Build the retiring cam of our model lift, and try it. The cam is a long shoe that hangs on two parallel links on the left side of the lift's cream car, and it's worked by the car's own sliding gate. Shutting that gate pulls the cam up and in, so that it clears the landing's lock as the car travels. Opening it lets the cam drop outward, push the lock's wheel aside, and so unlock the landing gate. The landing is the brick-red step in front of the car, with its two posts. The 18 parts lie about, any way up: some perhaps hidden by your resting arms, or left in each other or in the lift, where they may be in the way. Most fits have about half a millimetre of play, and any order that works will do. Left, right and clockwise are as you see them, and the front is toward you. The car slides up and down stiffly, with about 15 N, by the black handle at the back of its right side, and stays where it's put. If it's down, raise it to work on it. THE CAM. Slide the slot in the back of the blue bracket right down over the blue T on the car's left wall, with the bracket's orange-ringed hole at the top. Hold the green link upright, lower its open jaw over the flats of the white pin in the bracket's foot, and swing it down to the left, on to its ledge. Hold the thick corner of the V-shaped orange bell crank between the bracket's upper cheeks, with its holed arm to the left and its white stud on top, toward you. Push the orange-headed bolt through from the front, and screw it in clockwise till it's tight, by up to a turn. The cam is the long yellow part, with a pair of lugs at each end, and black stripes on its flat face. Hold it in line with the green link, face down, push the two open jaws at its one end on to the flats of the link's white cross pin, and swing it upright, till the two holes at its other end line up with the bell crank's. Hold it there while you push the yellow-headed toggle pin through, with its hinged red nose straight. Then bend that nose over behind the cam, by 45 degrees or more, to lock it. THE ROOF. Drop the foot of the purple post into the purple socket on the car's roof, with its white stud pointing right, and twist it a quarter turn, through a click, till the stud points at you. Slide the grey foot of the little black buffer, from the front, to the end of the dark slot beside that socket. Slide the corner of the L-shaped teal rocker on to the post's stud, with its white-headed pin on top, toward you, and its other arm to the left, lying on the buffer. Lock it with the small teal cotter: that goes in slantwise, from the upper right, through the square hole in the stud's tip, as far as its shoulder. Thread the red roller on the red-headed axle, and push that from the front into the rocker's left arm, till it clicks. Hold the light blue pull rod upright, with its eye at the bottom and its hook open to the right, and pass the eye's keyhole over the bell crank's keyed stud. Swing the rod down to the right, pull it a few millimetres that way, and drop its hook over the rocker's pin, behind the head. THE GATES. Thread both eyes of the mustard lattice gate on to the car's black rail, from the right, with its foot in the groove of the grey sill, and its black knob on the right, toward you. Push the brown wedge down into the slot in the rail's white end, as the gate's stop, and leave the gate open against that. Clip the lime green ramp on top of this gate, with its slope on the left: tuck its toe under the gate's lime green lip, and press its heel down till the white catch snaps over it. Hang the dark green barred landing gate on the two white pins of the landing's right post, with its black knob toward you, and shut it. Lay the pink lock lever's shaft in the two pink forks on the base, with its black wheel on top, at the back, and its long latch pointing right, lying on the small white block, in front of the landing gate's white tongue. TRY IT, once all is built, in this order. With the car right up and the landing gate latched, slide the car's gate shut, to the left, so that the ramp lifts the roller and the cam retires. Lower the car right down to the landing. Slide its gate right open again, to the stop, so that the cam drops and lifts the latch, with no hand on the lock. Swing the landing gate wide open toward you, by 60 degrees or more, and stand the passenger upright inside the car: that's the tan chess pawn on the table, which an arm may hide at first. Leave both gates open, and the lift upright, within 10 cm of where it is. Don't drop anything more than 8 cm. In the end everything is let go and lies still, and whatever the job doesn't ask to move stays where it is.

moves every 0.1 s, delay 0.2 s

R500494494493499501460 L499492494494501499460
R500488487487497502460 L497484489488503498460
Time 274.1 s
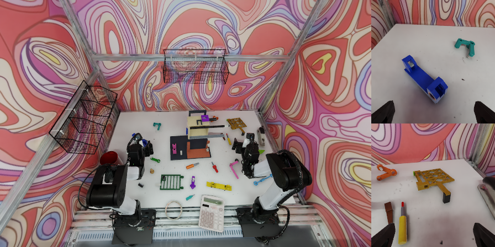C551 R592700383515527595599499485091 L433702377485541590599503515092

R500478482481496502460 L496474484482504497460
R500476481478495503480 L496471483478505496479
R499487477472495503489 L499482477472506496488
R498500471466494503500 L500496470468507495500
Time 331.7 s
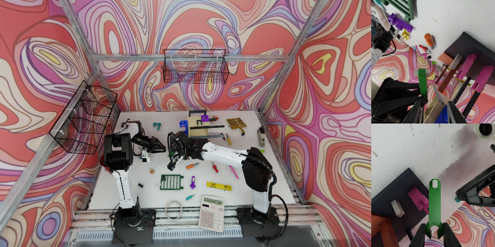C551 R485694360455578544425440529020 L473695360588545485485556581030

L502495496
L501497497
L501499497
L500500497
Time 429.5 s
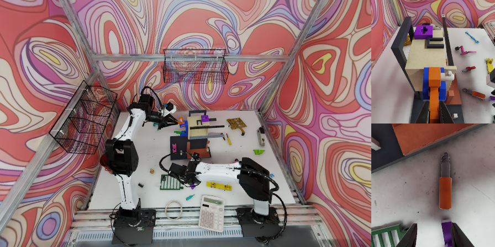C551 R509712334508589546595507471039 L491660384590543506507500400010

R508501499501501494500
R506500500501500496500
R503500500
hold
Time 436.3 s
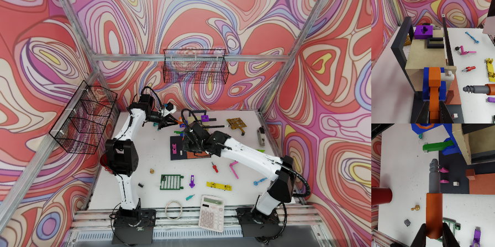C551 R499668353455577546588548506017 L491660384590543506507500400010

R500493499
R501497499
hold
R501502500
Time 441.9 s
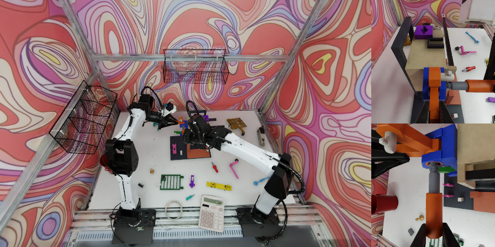C551 R499665363451573548586551509018 L491660384590543506507500400010

R498499505497500499490
hold
hold
hold
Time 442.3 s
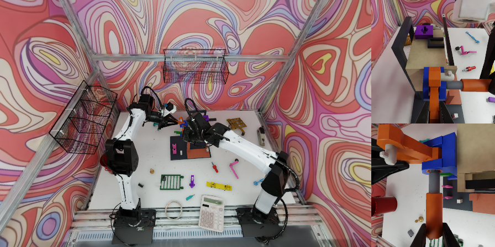C551 R499665365453574548586550508018 L491660384590543506507500400010

hold
hold
hold
hold
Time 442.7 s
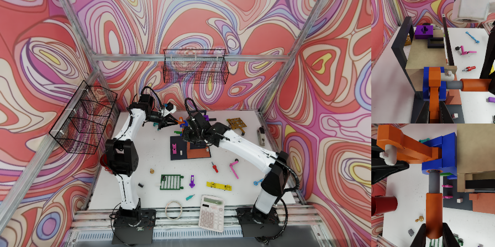C551 R499665365453574547586550508018 L491660384590543506507500400010

hold
hold
hold
hold
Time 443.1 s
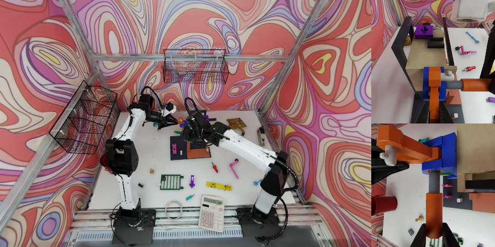C551 R499665365453575547586550508017 L491660384590543506507500400010

hold
R498501504
R498501507
R499501509
R500501511
R500502513
R499502516501501499490
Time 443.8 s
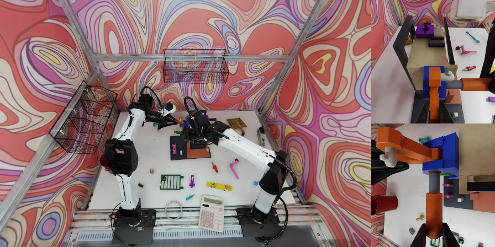C551 R499664365452576545586550507017 L490660384590544506507500400010

R499502515
R500502510
R501502502
R501501502
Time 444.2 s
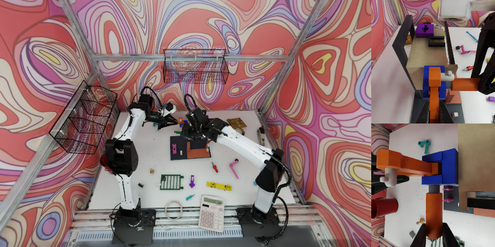C551 R498665369453576545586550506018 L490661384590544506507500400010

R501502502
R501501502
R501502501
R501501502
R501501501
R500501501
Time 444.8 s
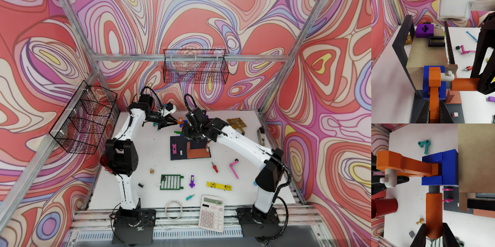C551 R498665369453576545586550507017 L490661384590544506507500400010

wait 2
R500501501
R500501501
R500501501501501500520
R500501501501501500520
R500501501501500500517
R501502498
R501501496
R501500496
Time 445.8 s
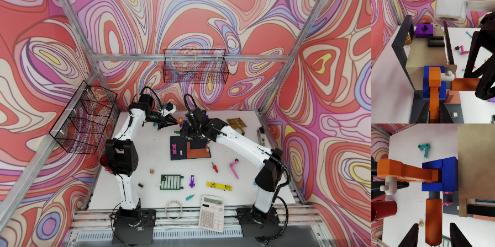C551 R498665371454575547587549507036 L490661384590544506507499400010

R500499496
R500498497
R500498497
R500497497
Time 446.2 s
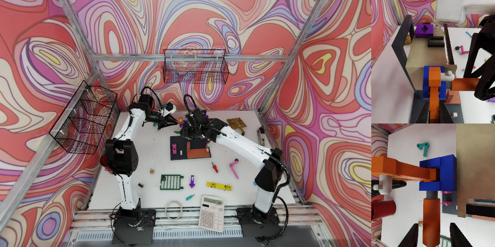C551 R498666370454575547587549507036 L490661384590544506507499400010

R501497498
R501497498
R501497498
R502497499
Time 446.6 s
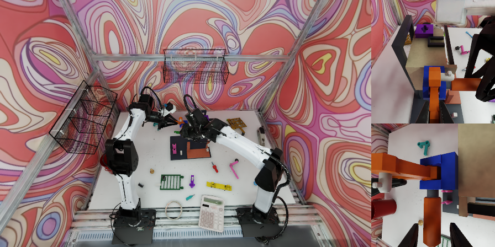C551 R498666370453575546587549507036 L490661384590544506507499400010

R502497499
R502497499
R502497499
R501497500
R501497500
R505490496 L500502500500500496490
R507486493 L500504500500500493490
R509483492 L499506500500500491490
R506488494 L500503499501500493490
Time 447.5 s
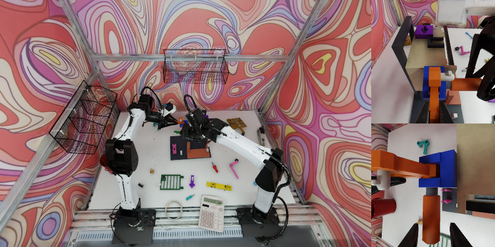C551 R499664369453576546587549507036 L491661384591541505506499400010

R505492495 L499502500
R503494496
R503493496
R504490496
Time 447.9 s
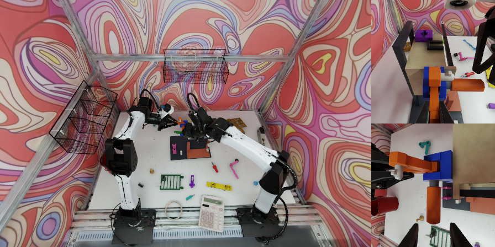C551 R501661367453576546587549507036 L491661384594534505506498400010

R503488496
R503487497
R502488498
R500490500
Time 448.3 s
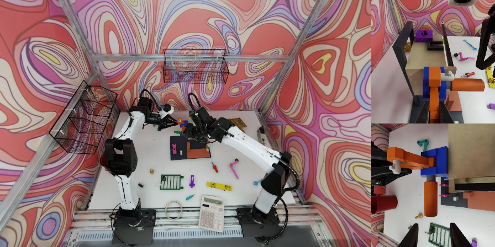C551 R503660365454576545587549507036 L491661384594534505506499400010

R499491501
R498491502
R497491502
R497491502
